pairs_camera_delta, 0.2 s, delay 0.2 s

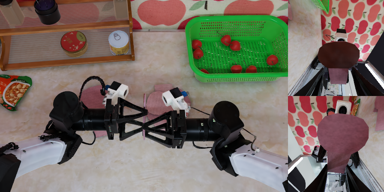R 10 84 672, -100 1 1, 1 49 87, 43. L -5 60 692, 100 0 -1, -1 -59 -81, 66. Camera 848, 0 -48 -88

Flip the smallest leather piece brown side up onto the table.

R: position x=+0 y=+1 z=+1 rotation rx=-0.4 ry=+0.2 rz=-0.1 grip=-11 | L: position x=+0 y=-1 z=+1 rotation rx=+0.3 ry=+0.1 rz=-0.2 grip=-33
